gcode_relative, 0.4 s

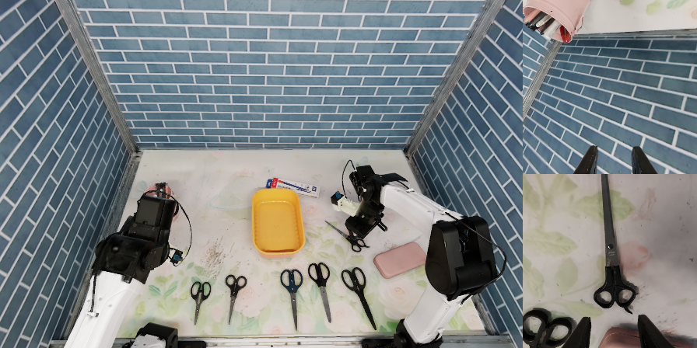R 323 -244 74, 2 -2 -100, 66 -75 2, 36. L 218 382 264, 53 62 -59, -85 41 -33, 26. Camera -118 78 887, 64 -2 -77, -1 -100 2

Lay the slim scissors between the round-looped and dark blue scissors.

T1 G91 G1 X4.8 Y-0.4 Z0.6 A0.0 B0.0 C1.6 S34.7
T2 G91 G1 X0.0 Y0.0 Z0.0 A0.0 B0.0 C0.0 S25.5
